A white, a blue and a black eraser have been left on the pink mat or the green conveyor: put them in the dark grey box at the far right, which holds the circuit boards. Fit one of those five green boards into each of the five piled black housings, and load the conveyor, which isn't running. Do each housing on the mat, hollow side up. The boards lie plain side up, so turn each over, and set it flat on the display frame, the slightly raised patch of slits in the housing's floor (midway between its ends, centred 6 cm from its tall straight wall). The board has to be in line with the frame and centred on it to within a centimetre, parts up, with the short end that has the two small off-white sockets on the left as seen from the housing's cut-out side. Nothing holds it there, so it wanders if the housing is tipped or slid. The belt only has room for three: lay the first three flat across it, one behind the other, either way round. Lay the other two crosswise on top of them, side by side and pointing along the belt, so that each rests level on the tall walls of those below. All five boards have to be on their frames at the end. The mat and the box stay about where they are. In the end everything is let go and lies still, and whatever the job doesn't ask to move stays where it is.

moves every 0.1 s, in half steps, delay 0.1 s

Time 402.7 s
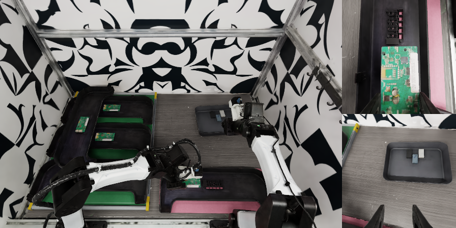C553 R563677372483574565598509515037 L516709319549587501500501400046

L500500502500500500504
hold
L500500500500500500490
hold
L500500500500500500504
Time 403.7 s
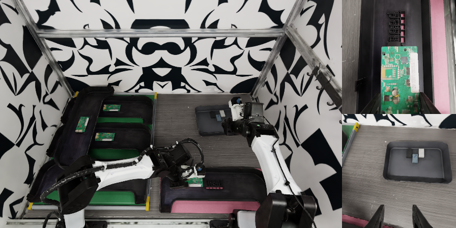C553 R563677372483574565598509515037 L520712320549587501500501400046

L571520503501500496490
L573520504
L580522510501498496504
L557518506
L545520502502498498490
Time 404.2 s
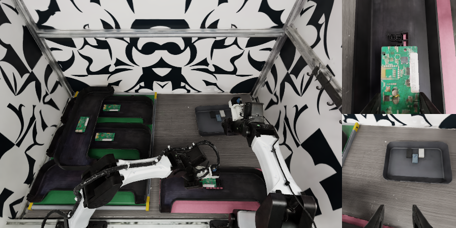C553 R563677372483574565598509515037 L536717321550586499498501400046

L538520501
L543520502502498498504
L538520501
L526520501502496500490
L520516501
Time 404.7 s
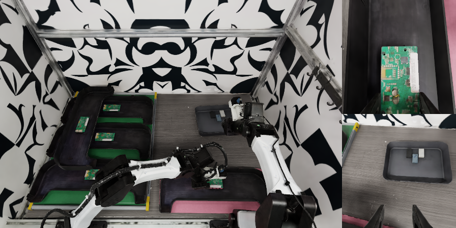C553 R563677372483574565598509515037 L543721322551586499497500400046

L516516500502496500504
L516516502
L514516500504498499490
L512518500
L510512501504498497504
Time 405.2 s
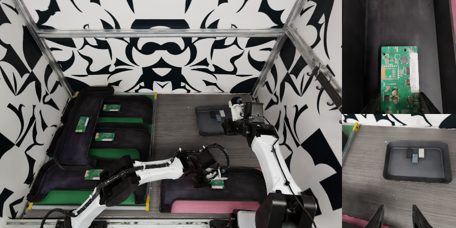C553 R563677372483574565598509515037 L545724322550586498498499400046

L510510501
L508508501504496499490
L506508499
L504510499502496500504
L504508499
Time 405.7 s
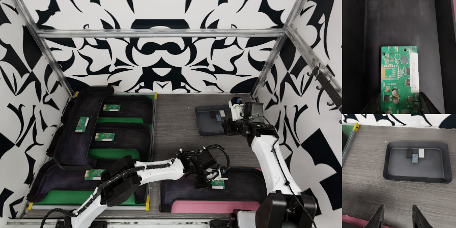C553 R563677372483574565598509515037 L545725322551586499498500400046

L504506501502498500490
L502508500
L500508500502498502504
L498504500
L498502500502498500490
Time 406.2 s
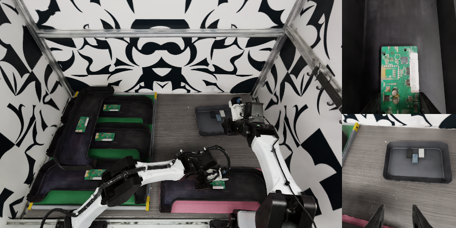C553 R563677372483574565598509515037 L546726322551586500499501400046

hold
L496502499500500502515
L494502499498500502515
L496500499498500502511
L496500499
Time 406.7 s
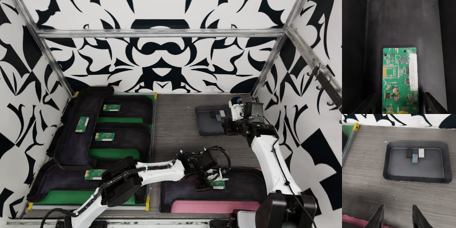C553 R563677372483574565598509515037 L547726322552586501499502400060

L496500499
L496500499
L496496499
L498490498
L498474498
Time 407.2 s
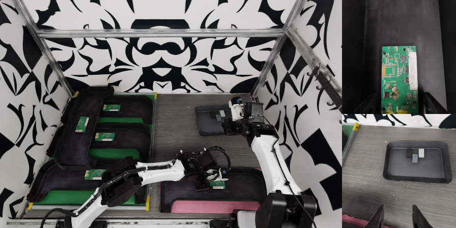C553 R563677372483574565598509515037 L546726322551586501499501400060

L502458500
L504432501
L509406505501502494500
L513390519501500490500
L510384531501500490500
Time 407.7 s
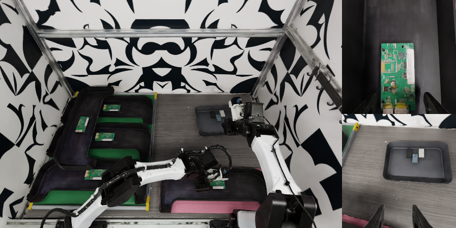C553 R563677372483574565598509515037 L545723322548588499499500400060

L508398547498500488482
L503420554496502488482
L497450553495502493490
L495474537494504497500
L499496522494506499494
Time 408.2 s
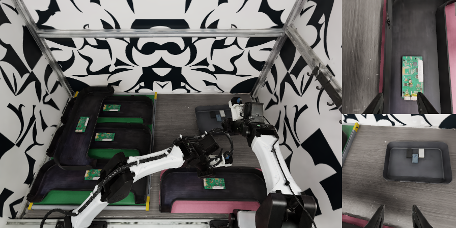C553 R563677372483574565598509515037 L547708331553585501502499400043

L500510516494506501494
L502514514494506501500
L504508516496506499500
L503500522497506496500
L503496520499504494500
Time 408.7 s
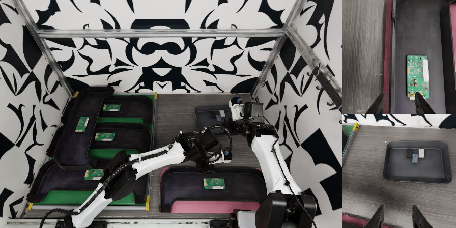C553 R563677372483574565598509515037 L547710333552585498501497400037

L503498520499504494500
L504502516499504496500
L506502511499506496500
L508502511499506496500
L507498509499504496500
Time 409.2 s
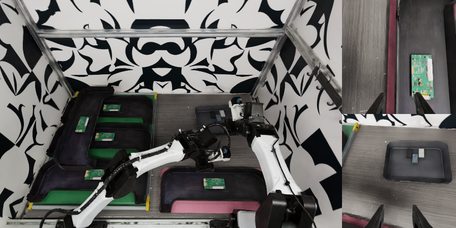C553 R563677372483574565598509515037 L547711335552585497501496400037

L505494509499504496500
L505494507
L505494507
L503496506
hold
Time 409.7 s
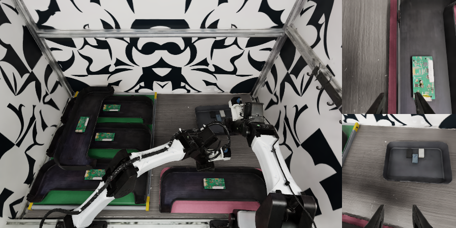C553 R563677372483574565598509515037 L548710336553585497500496400037

hold
hold
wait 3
L502504500
L504508501
L508520501
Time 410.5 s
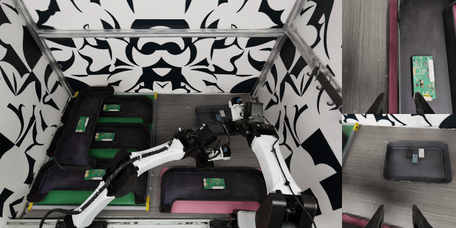C553 R563677372483574565598509515037 L548710337553584496499496400037

L510528503
L513534504
L513532504
L513528504
L510520503
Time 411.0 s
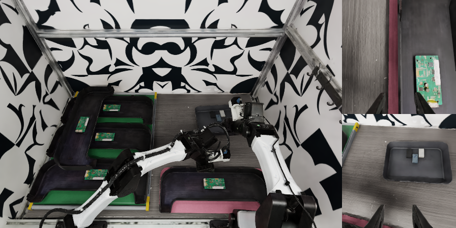C553 R563677372483574565598509515037 L548716337552585495499495400037

L506522501
L502528500
L500532498
L500532498
L500530498
